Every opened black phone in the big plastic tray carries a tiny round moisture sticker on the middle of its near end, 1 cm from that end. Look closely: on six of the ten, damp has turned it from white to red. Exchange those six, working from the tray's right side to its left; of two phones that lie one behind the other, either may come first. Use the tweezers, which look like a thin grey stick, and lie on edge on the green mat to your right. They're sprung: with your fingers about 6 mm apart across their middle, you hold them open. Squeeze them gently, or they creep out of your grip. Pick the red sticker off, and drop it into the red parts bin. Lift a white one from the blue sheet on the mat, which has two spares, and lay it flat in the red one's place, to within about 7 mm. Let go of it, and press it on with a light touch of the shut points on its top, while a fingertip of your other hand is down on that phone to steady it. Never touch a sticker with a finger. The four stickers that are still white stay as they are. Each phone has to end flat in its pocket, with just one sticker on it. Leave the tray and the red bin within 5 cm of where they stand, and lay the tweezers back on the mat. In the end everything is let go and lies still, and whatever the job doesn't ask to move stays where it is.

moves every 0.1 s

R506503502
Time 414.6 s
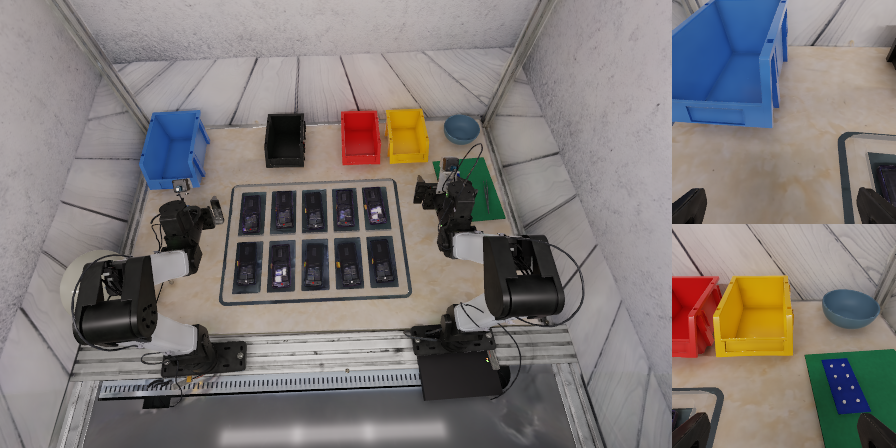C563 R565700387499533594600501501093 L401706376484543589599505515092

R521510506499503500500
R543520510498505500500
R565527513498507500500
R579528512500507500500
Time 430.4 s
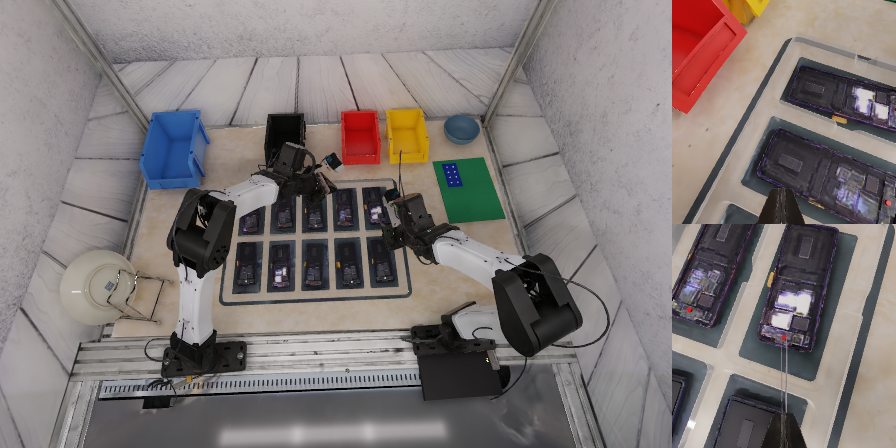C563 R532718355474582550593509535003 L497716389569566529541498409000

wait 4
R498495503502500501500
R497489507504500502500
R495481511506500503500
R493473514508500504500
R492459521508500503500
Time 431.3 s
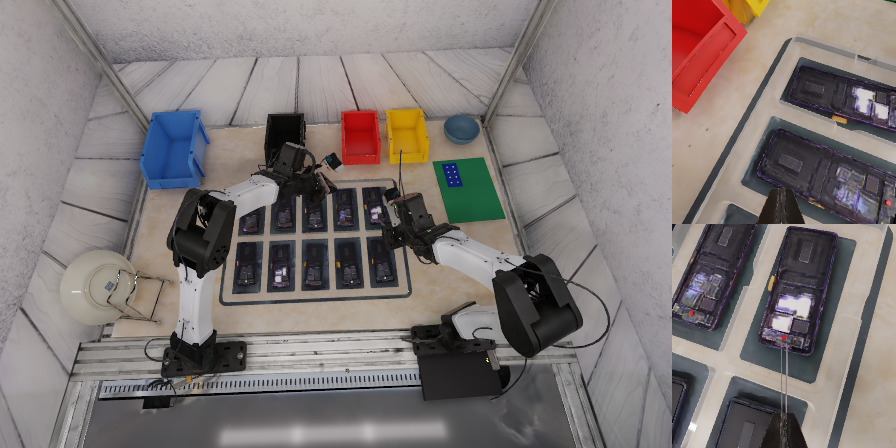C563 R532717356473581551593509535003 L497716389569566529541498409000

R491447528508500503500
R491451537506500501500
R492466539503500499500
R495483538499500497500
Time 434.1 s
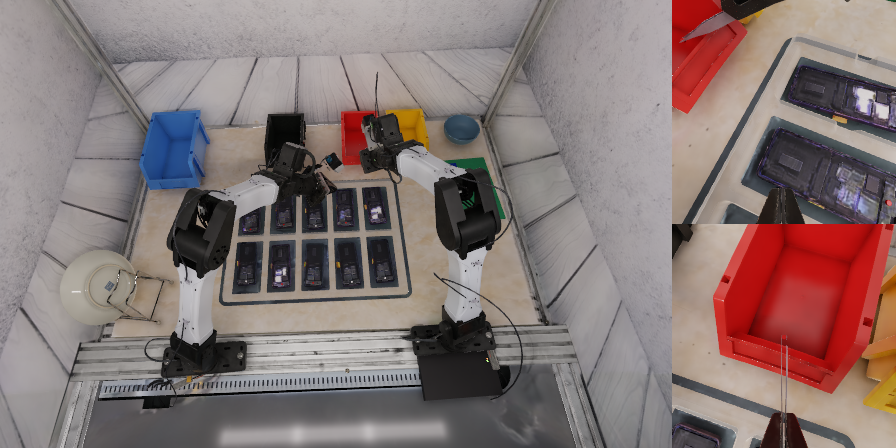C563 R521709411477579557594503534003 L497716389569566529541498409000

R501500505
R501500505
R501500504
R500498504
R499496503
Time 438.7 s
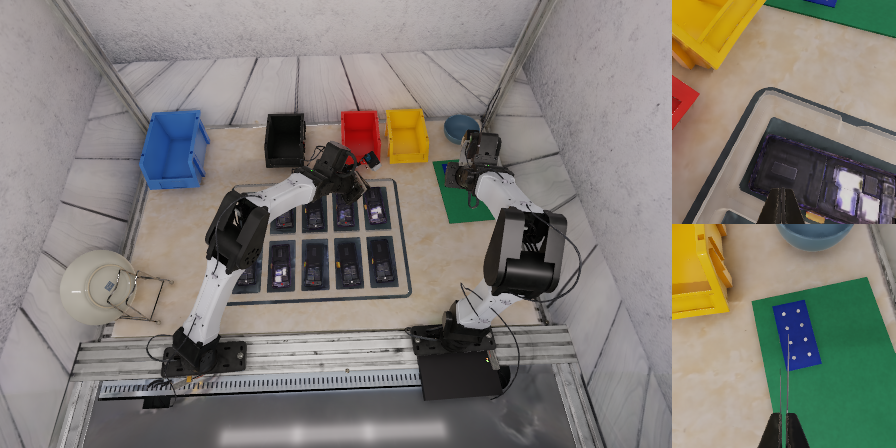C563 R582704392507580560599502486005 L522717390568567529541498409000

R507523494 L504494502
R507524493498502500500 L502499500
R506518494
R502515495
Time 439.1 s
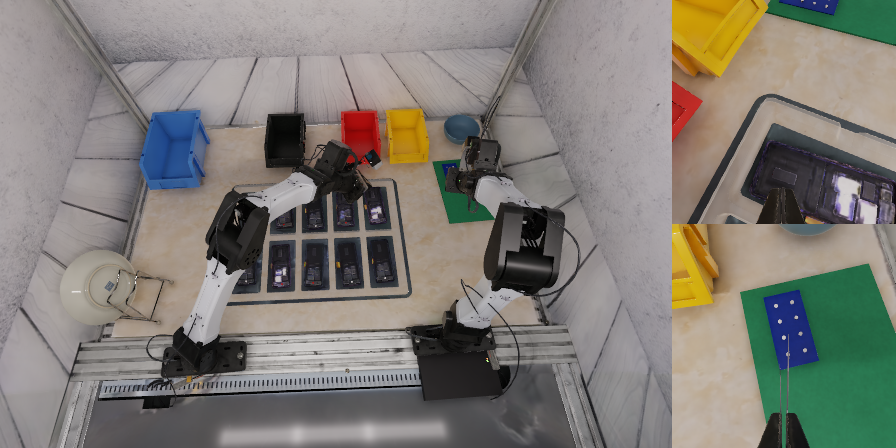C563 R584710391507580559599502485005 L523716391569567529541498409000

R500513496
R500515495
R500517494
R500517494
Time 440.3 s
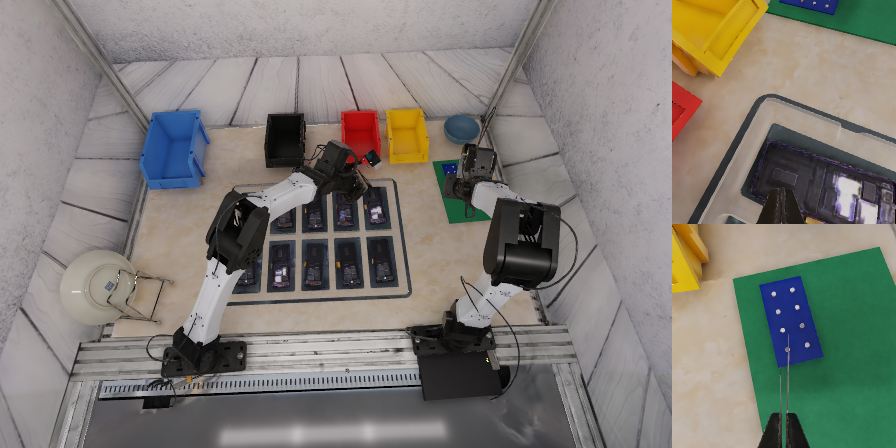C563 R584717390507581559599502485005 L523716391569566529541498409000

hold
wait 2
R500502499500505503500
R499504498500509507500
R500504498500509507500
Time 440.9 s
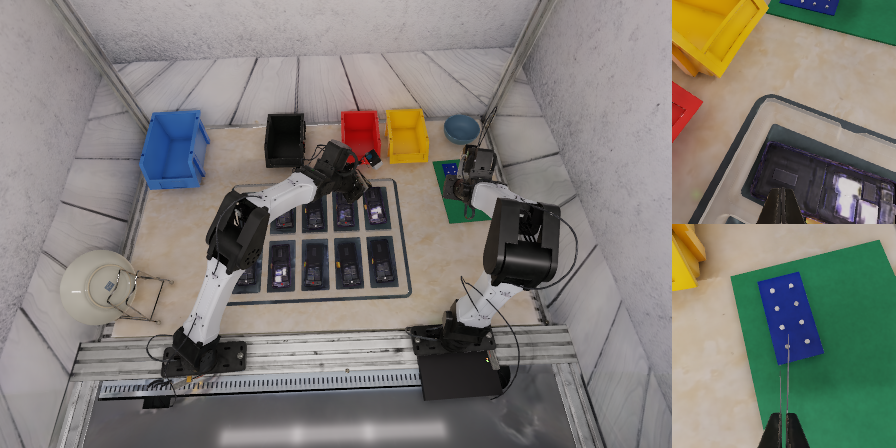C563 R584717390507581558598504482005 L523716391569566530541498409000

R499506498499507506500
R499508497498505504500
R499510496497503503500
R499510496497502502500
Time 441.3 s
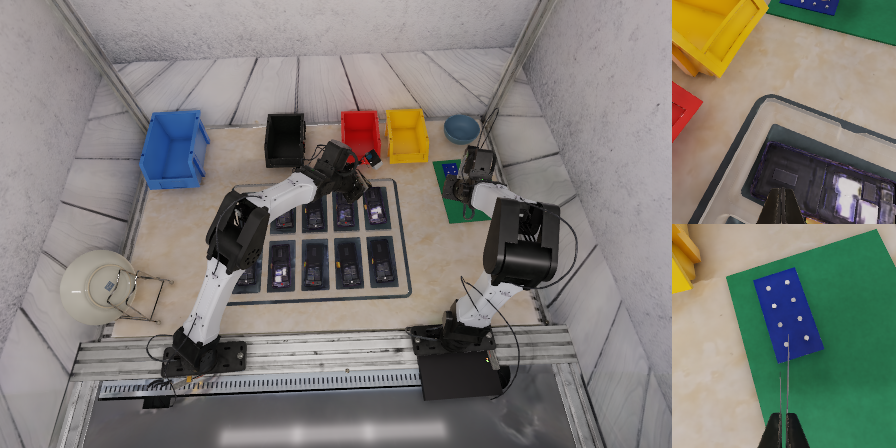C563 R584718389507581558597507478005 L523716391569566530541498409000

R499508496498502502500
R499506497
R500505498
R500503500
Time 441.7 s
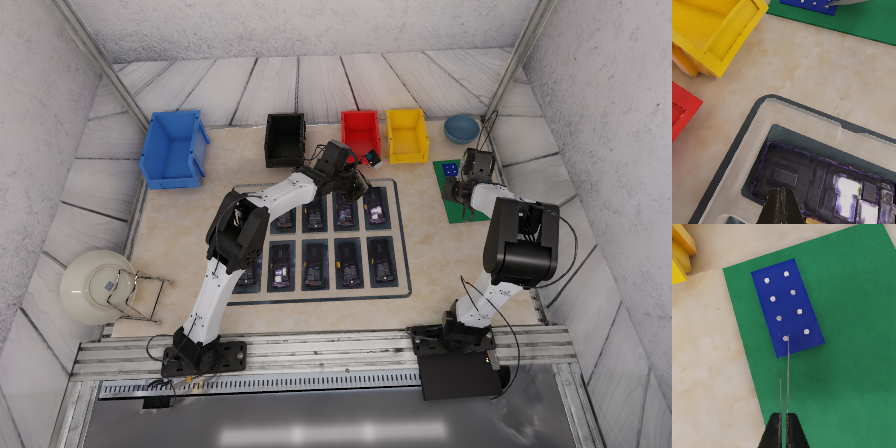C563 R584719389507582557597507478005 L523716391569566530541498409000

R500503500
R500503500
R500502500
hold
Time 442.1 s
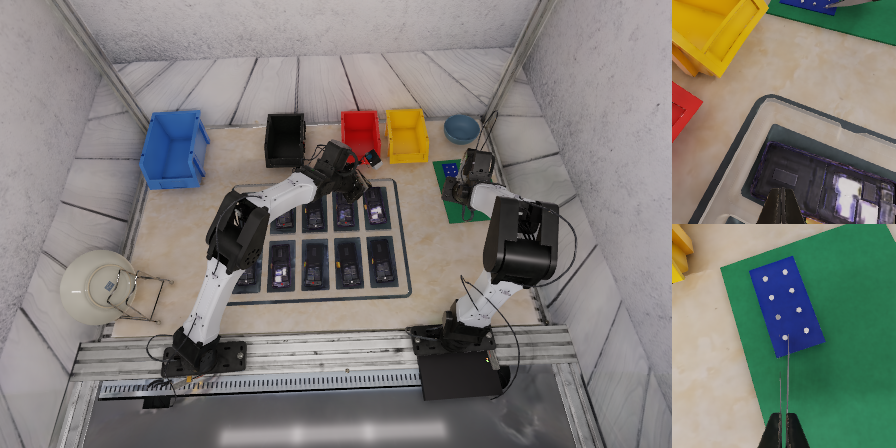C563 R584720389507582556597508477005 L523716391569566530541498409000

hold
hold
R500500500500500500495
R500500500500500500495
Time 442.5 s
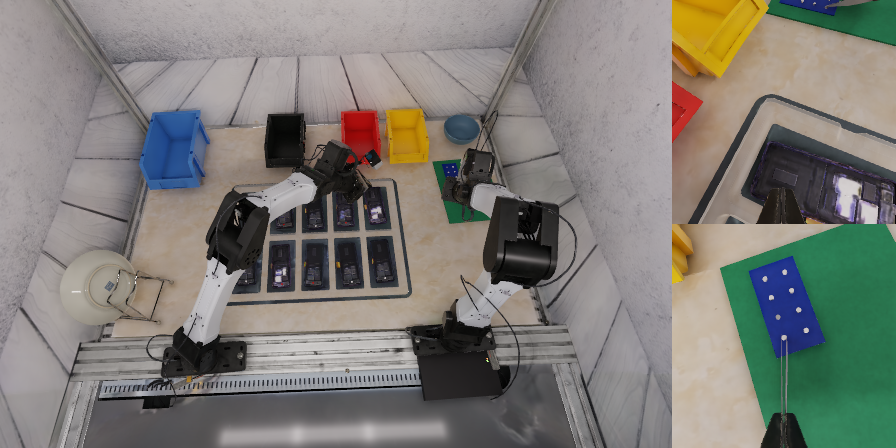C563 R584720389507582556597508476003 L523716391569566530541498409000

R500500500500500500504
hold
hold
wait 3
R501494503502500500500 L508505500
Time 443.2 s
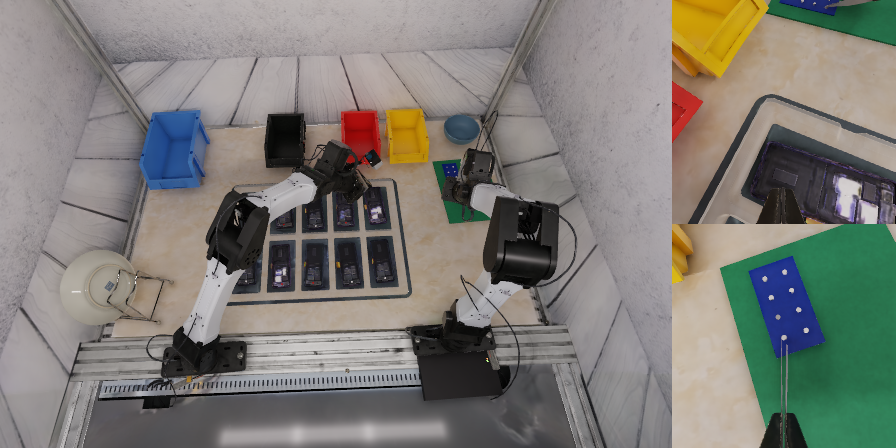C563 R584720389507582556597508476003 L523716391569566530541498409000

R501489507504500499500 L516510500
R502481510506500499500 L515515500
R502473514508500499500 L510517498
R503463517511500498500 L504515499
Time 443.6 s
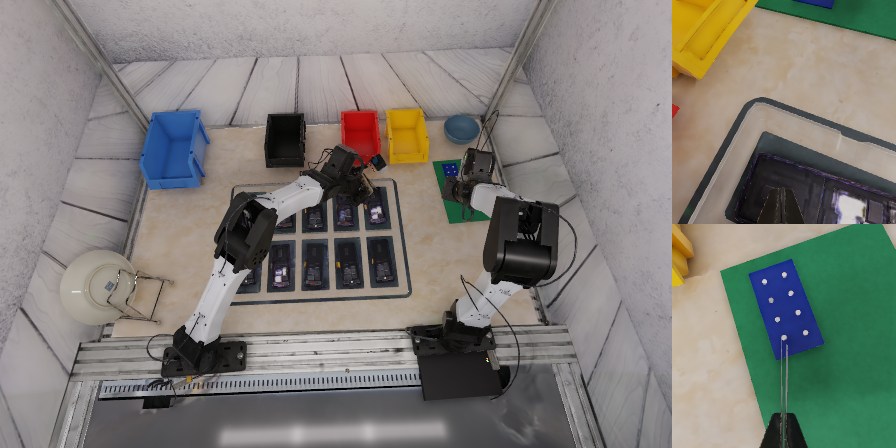C563 R584719389507582557597508476003 L527721391569567529540498408000

R503452521514500498500 L500512502
R496444513512498498500 L499512501
R488438505510496498500 L498514500
R486448500507495498500 L497514499
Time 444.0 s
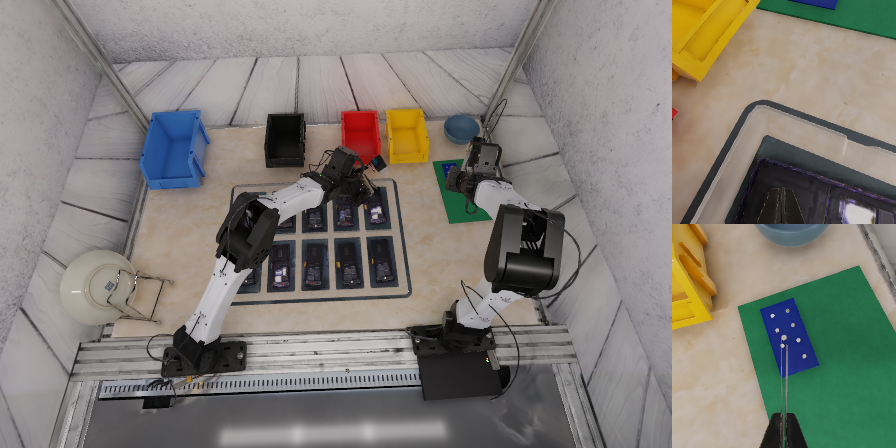C563 R584707392508576564597509477003 L528722392570565530540499408000

R476464489503492498500 L497515498
R466479480500488498500 L497514498
R458486473498485498500 L497514498
R468490477498488498500 L497512498
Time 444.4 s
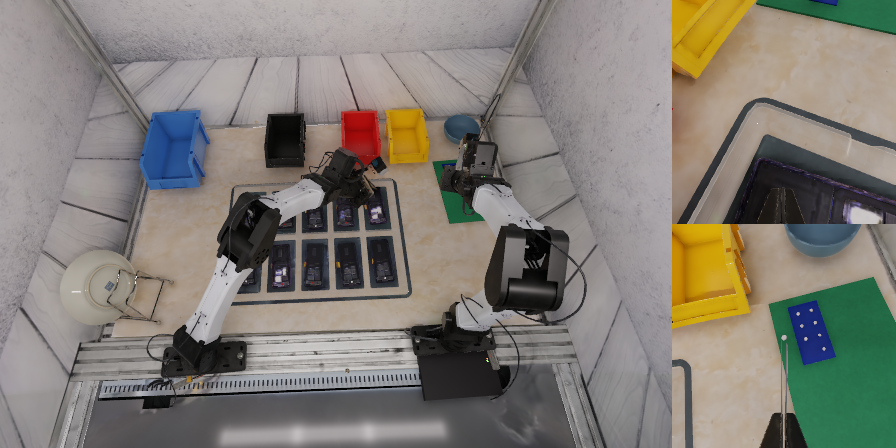C563 R576701387503575566599508486003 L528724392570565530540499408000

R468493477498487498500 L496512497498499502500
R466496475498486498500 L496512497498499502500
R459498469498484498500 L496512497
R468495477499487498500 L496512497
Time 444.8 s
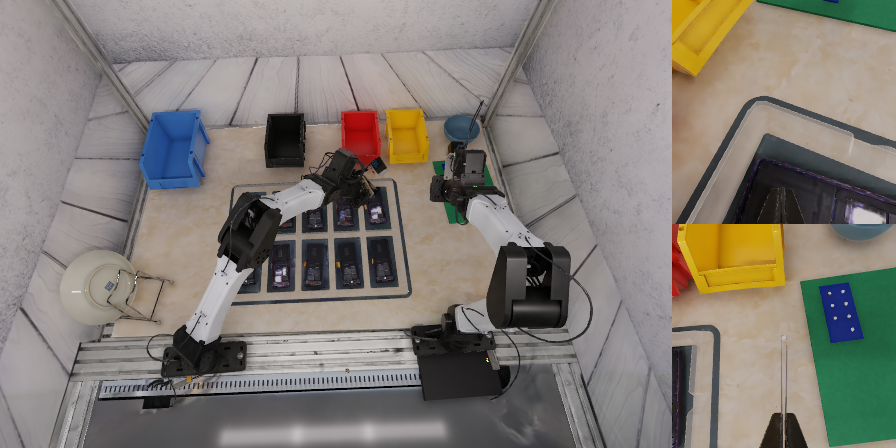C563 R566701380497577564600507497003 L528724392570565530540499408000

R469494478499487498500 L496513496
R467495477499487498500 L495512496
R459497470498484498500 L495513496
R469496476499488498500 L495511497
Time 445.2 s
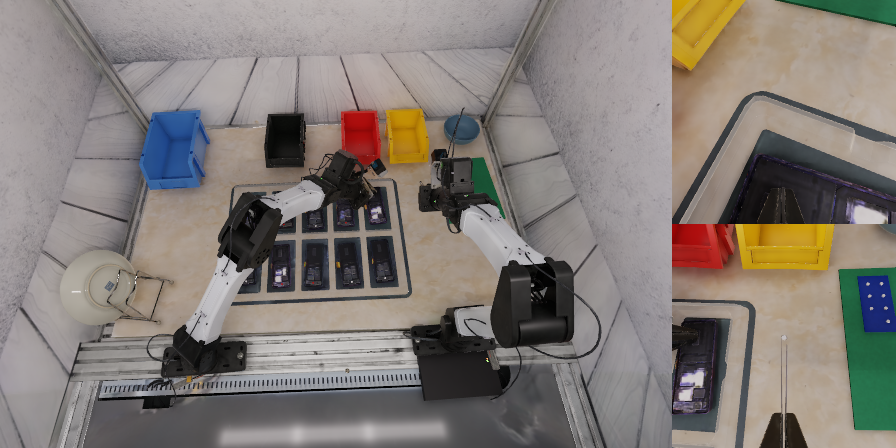C563 R557701374489577562599506510003 L527726391569566530540499408000

R471496477499488498500 L496509498
R469498476499487497500 L496509498
R462500470498485497500 L496509497
R472498477499488497500 L496509497
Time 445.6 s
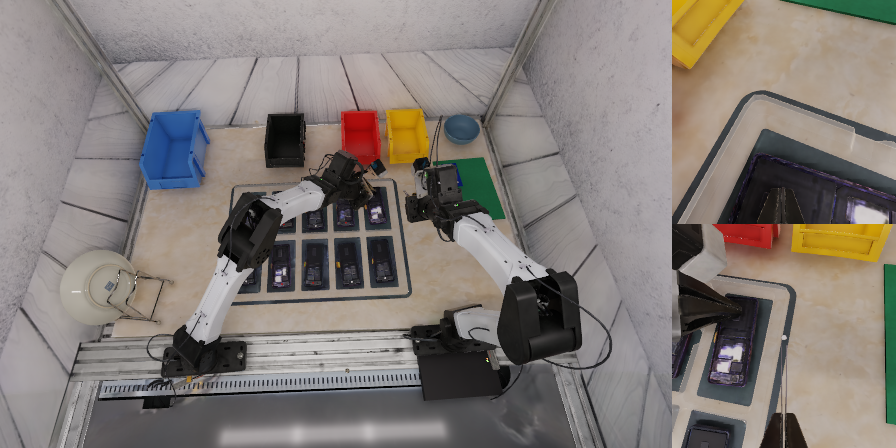C563 R546701367482578559597505523003 L527726391569566530540499408000

R474502478499489497500 L497508498
R473507478499489497500 L498504499
R467511474499487497500 L498503499
R476505481500490497500 L499503499
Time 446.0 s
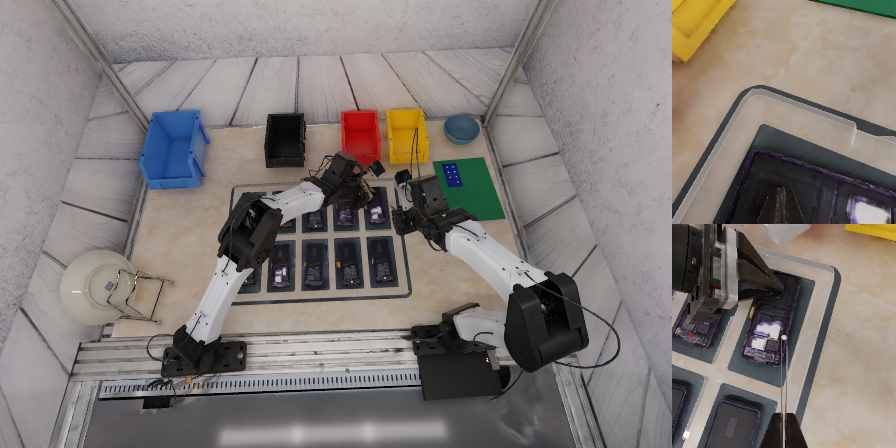C563 R537705359476581554593504535003 L527727391569566530540499408000

R485507490501493498500 L499503499
R491509496502494498500 L498503499
R490514496502493498500 L498503499
R489514497502493498500 L498503499
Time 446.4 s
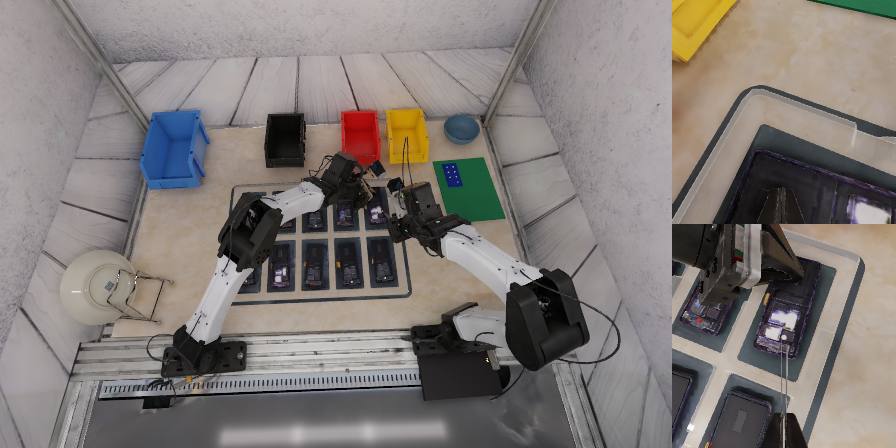C563 R534710357475582552592503539003 L527727391569566530540499409000

R490508499503494499500 L499503499
R492504502503495500500 L499503499
R494503503503496500500 L499503499
R495505502503497500500 L499503499
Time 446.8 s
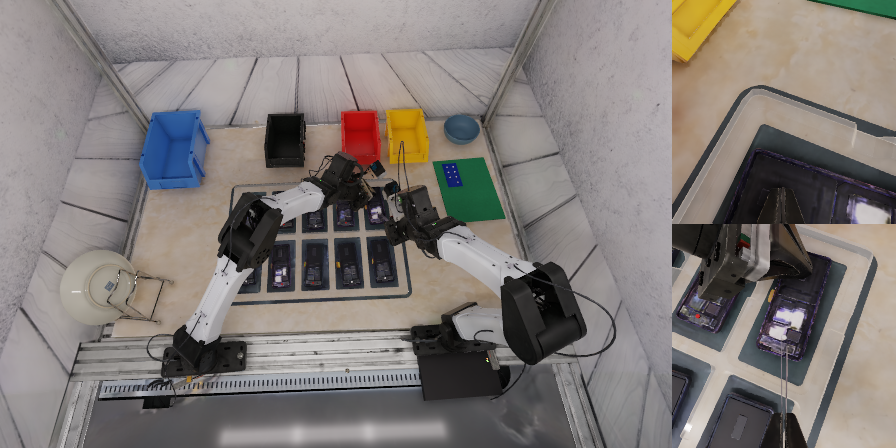C563 R533712357474582552591503542003 L527727391569566530540499409000

R495507501502497500500 L499503499
R495507501502497500500 L499503499
R495506502502497500500 L499503499
R495503501502497500500 L499502499
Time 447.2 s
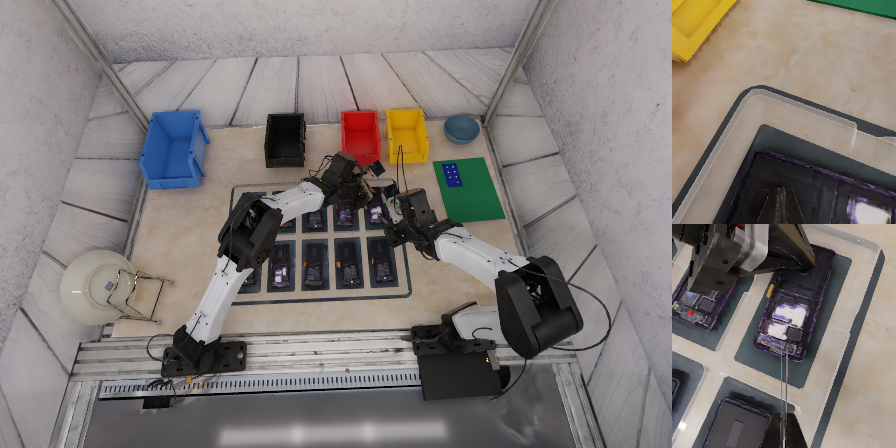C563 R533716357474582551591503542003 L527727391569566530540499409000

R495500501502497500500 L499502499
R496498500502497500500 L499502499
R496498500502497500500 L499502499
R496498499502497500500 L499502499
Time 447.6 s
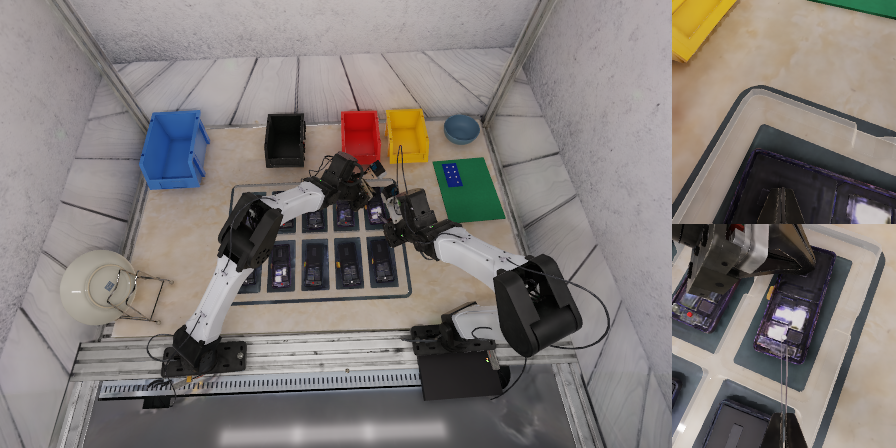C563 R533716358474581552591502542003 L527727391569566530541499409000

R496498499 L499502499
R496498498 L499502499
R497498499 L499502499
R497498499 L499502499
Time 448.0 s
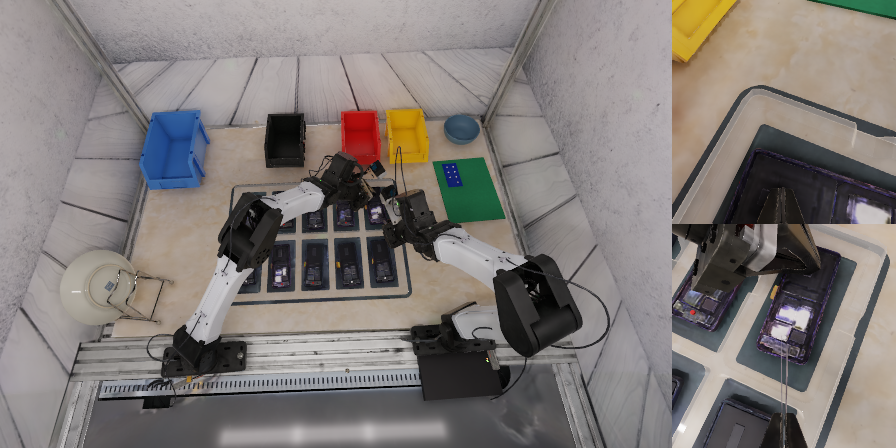C563 R532716357473581552590502544003 L527727391569566530541499409000

R499497500 L499502499
R499497500 L499502499
R499497500 L499502499
R500498500 L499502499
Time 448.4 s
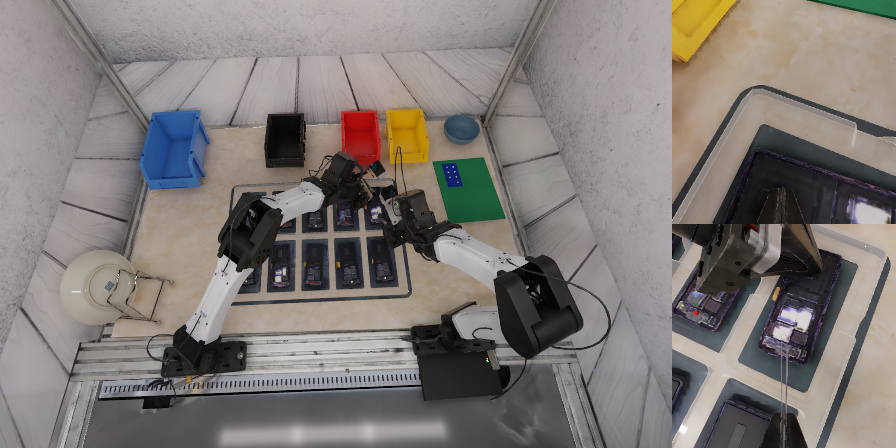C563 R532716357473581552590502544003 L527727391569566530541499409000

L499502499
L499502499
L499502499
hold
R501502499499501500500
R502505497
R502507495498501499500
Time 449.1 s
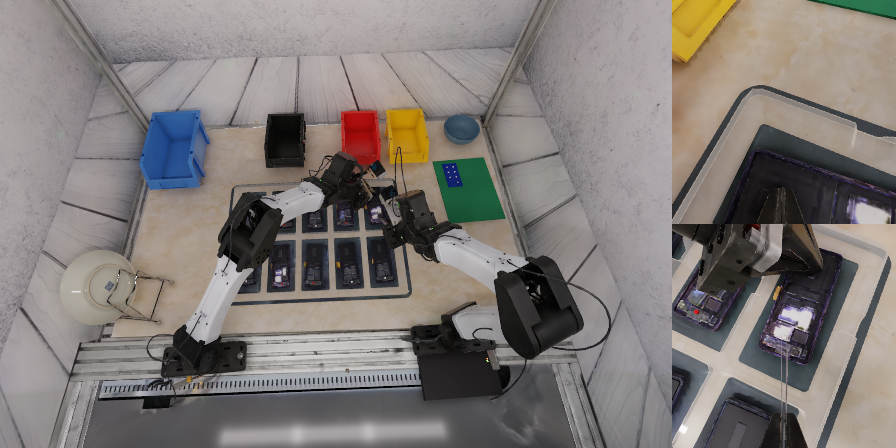C563 R532716357473581552590502544003 L527727391569566530541499409000

R503508494497501499500
R502506496
R502505497
R502504498
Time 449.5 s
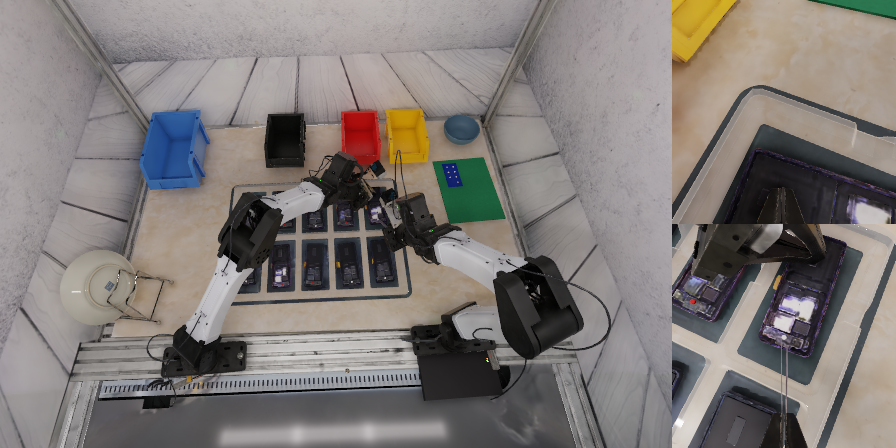C563 R533718356473582551590502545003 L527727391569566530541499409000

R501502499
hold
hold
hold
hold
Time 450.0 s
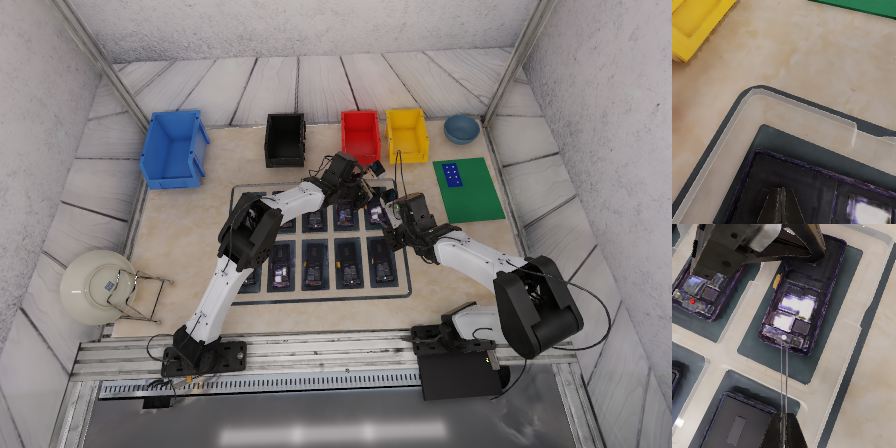C563 R533718356473582551590502544003 L527727391569566530541499409000

hold
hold
R500502500
R500503500
R500502500
R500502500
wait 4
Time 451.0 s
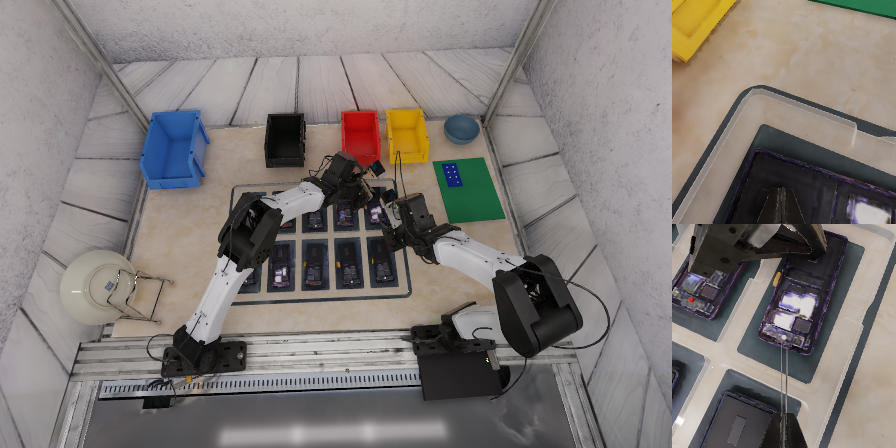C563 R533718355473582550590502544003 L527727391569566530541499409000

hold
hold
R500500500500500500496
R500499500
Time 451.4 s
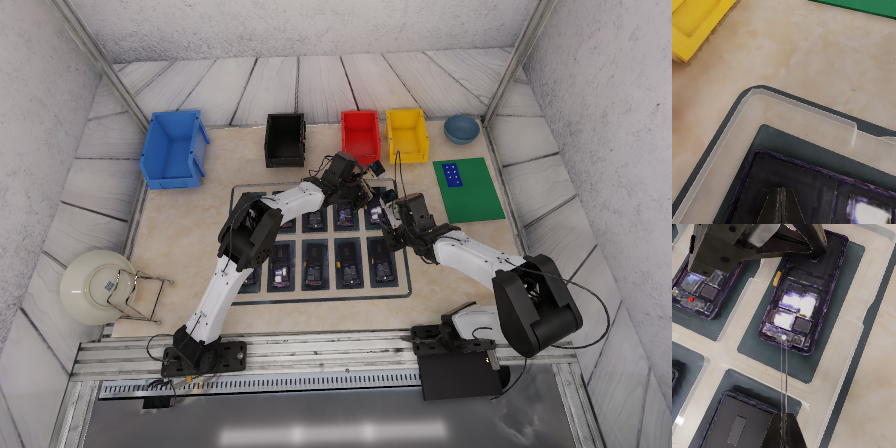C563 R533718355473582550590502544003 L527727391569566530541499409000

R500499501500500500505
R500499501500500500506
R499493503502500501505
R498486506505500502500
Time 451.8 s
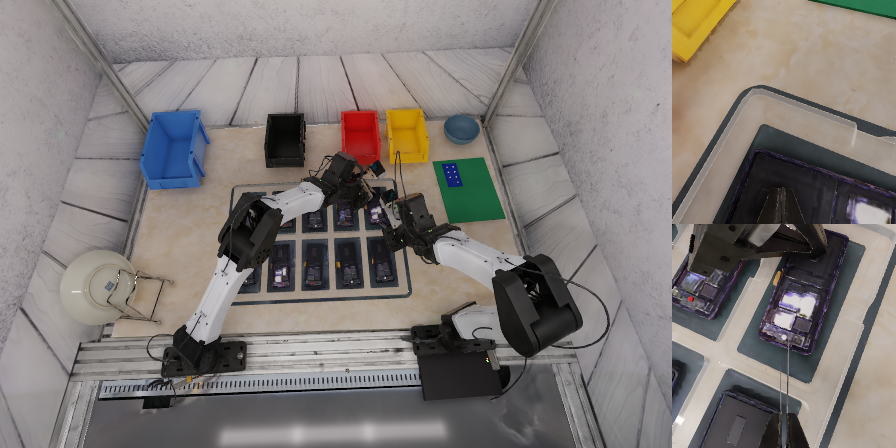C563 R533718355473582550590502544005 L527727391569566530541499409000

R498486506504500502500
R498487506504500502500
R498488505504500502500
R498488505504500502500
R498489505504500501500
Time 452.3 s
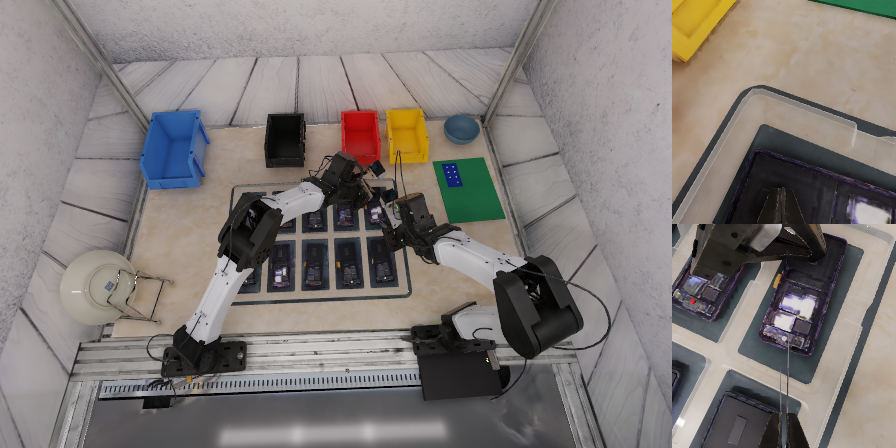C563 R533718355473582551590502544005 L527727391569566530541499409000

R499489505504500501500
R499491505503500501500
R498493504
R499496503
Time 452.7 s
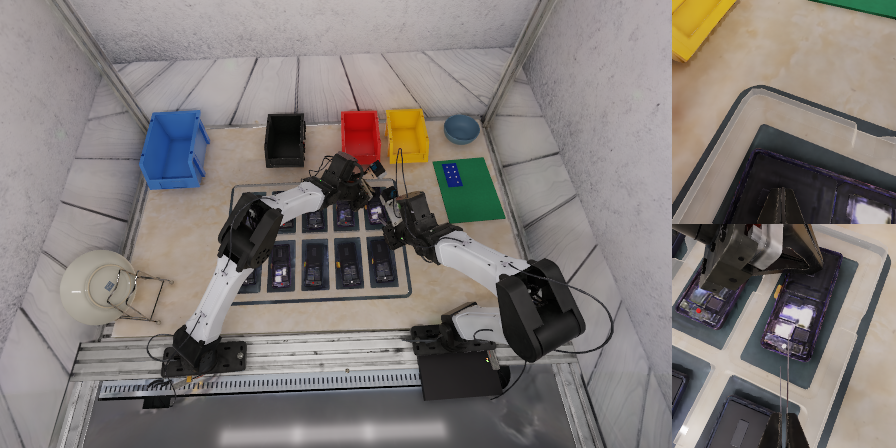C563 R532715357472580553590502544005 L527727391569566530541499409000

R500498501
hold
hold
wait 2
R500500500500500500495
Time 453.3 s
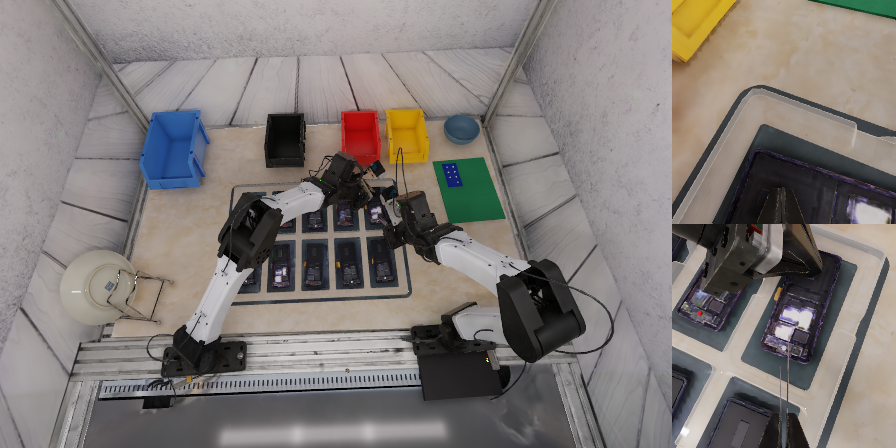C563 R532715357472580553590502544003 L527727391569566530541499409000

R500500500500500500495
R500500500500500500505
R500500500500500500505
R500503499499500499500
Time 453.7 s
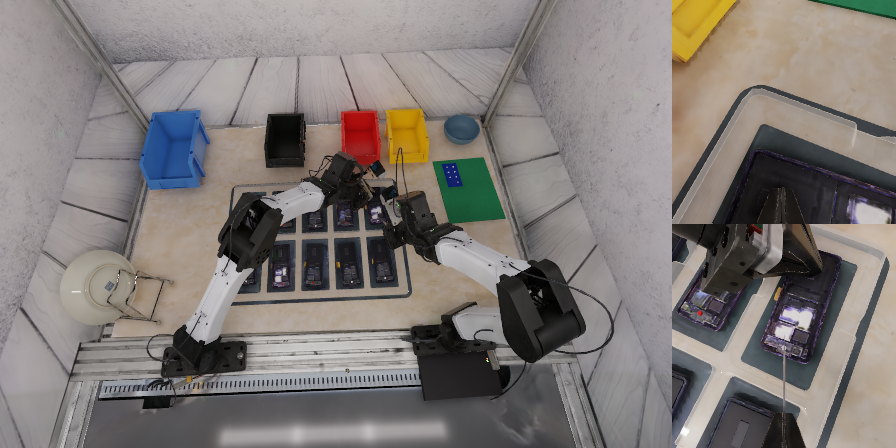C563 R532715357472580553590502544002 L527727391569566530541499409000

R501505497
R502508496498499499500
R502511494497499498500
R503513493496499498500
R503514493496499498500
R503514493496500498500
R503514493496500498500
R504514493496500498500
R503514493496500498500
R503514493496500498500
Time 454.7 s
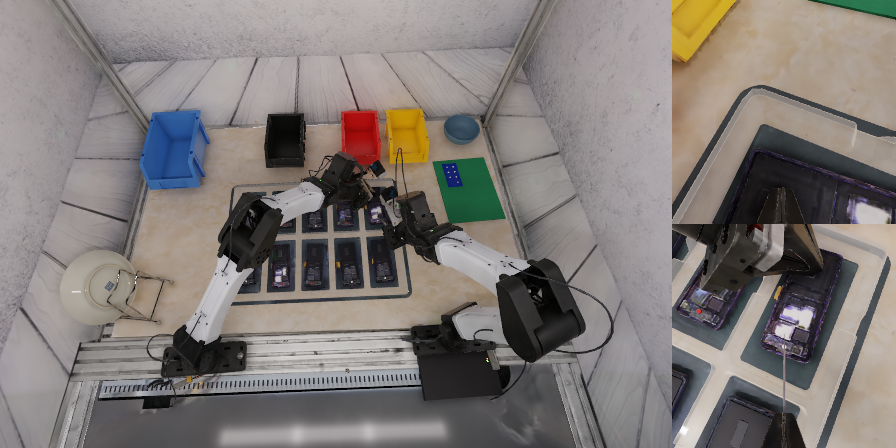C563 R532716356472581552590502544002 L527727391569566530541499409000

R503512493496500498500
R502508495
R501503498
R501502499
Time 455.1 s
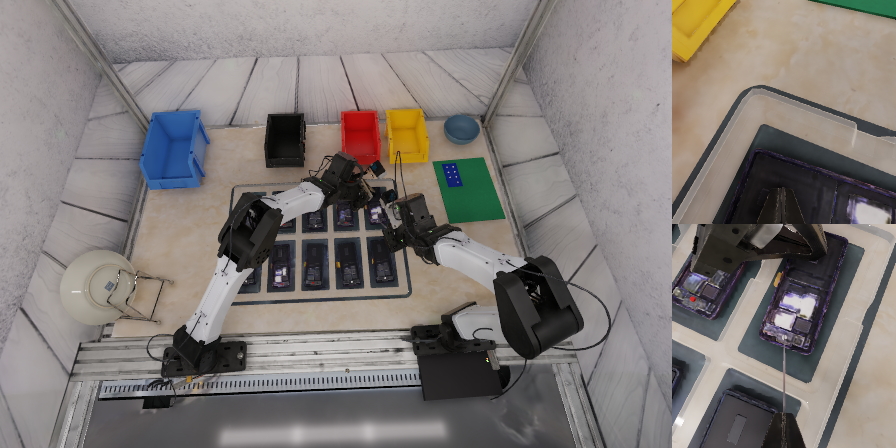C563 R533718355473582551590502544002 L527727391569566530541499409000

R500502499
R501502499
R501502499
R501501499
R501501499
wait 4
R499497502501500501500 L503485503503500498500
R497492505503500501500 L506471507505500495500
R497489507504500502500 L507462509507500494500
R495481511506500503500 L508449510509500493500
R493473515509500504500 L509437510511500491500
R492463515508499504505 L509424511512500490500
R492464514508499504505 L510426511513500489500
R493468513508499503505 L512426513514501488500
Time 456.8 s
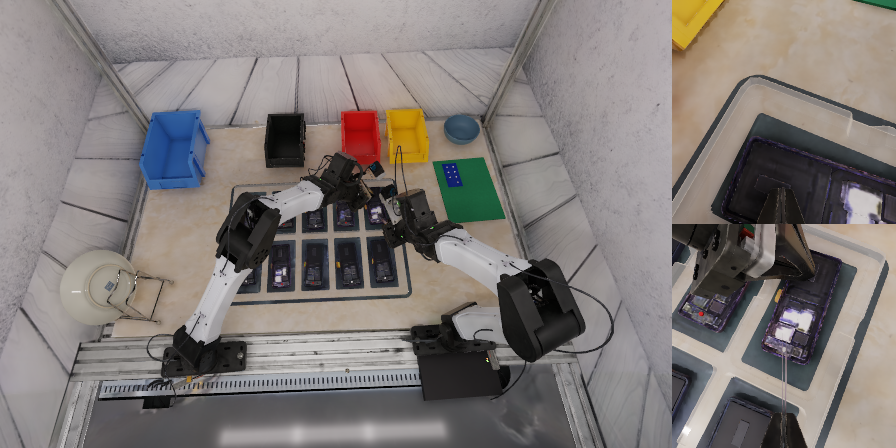C563 R532714357472580553589502545003 L525727389567569528541498409000

R495479508506499503500 L515427515515501487500
R496485506504500502500 L516427517515501487500
R496485507504500502500 L516427517515501486500
R496484507505500502500 L516427517515501486500
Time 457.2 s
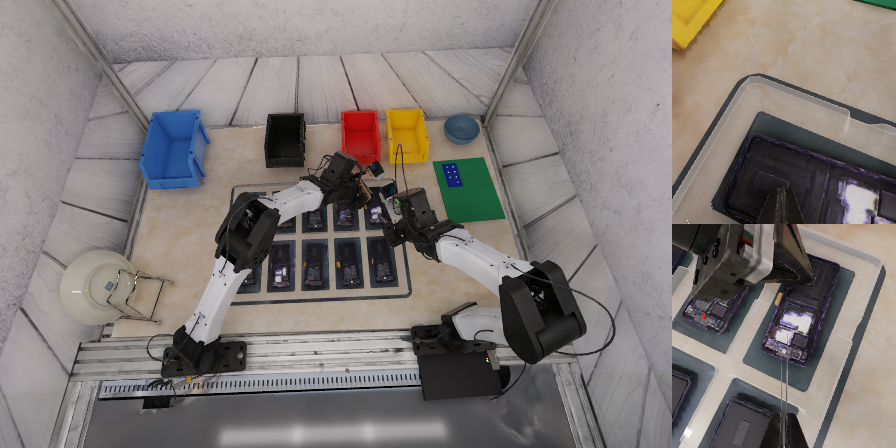C563 R532713357472580553589501545004 L525725389567569529541498409000

R496485507505500502500 L516429517515501487500
R495478506504499502500 L516424515516501486500
R485476502501496501500 L501433511512502490500
R475476498499494500500 L484450505506503495500
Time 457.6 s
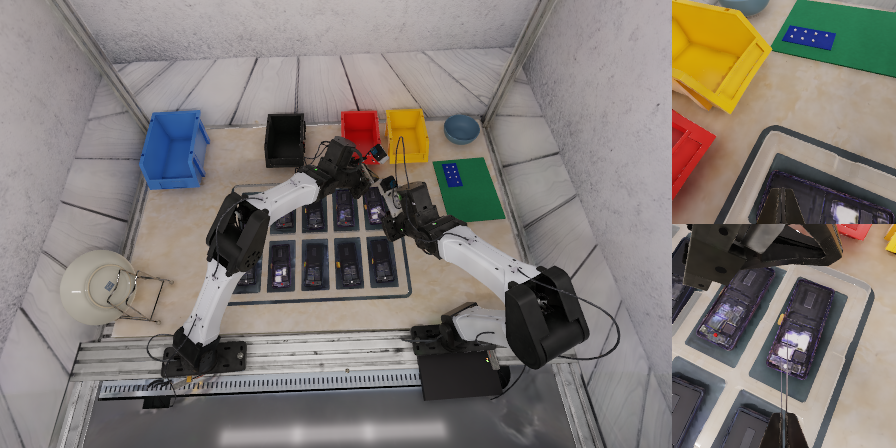C563 R529705360469577556588501547004 L527706392573558536541505409000

R470486494497493499500 L469475499501504501500
R472498491495494498500 L456499497496505506500
R478507491494496497500 L453516494493505509500
R480514493494497496500 L454524491492506509500
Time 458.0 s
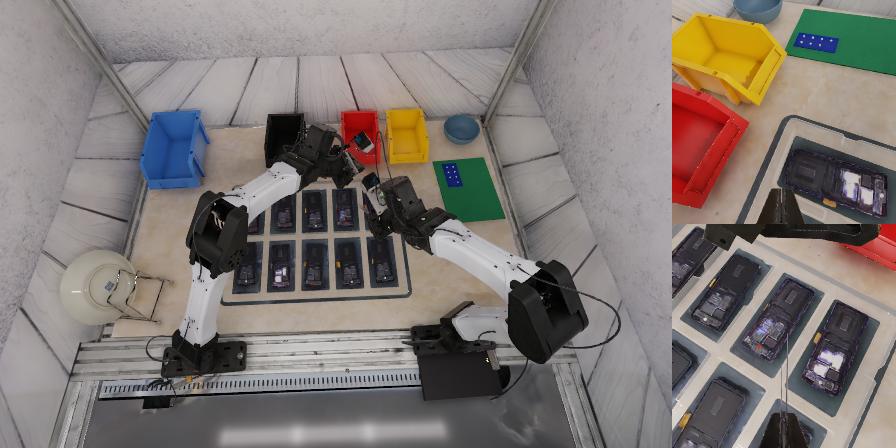C563 R518701357463577552583502556004 L515699394572561535540505408000

R480515495495498497500 L456524487492507509500
R481515498496498497500 L459520485493508508500
R485518500496498498500 L460518487494508508500
R489520502497498498500 L461519487494508507500
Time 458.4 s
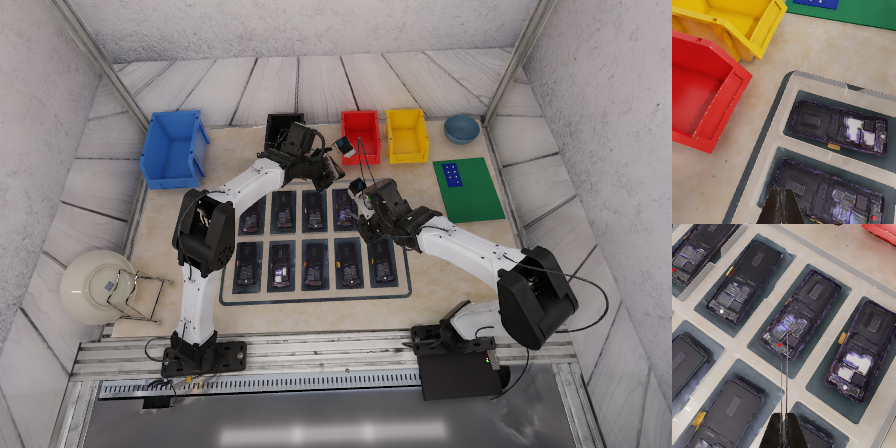C563 R513705355464580547580502559004 L502703392567568528536503407000

R491520504 L464522487494508507500
R492519504499498500500 L471527487493507506500
R494517504 L479527487494507505500
R496518502500498500500 L485526488494506504500
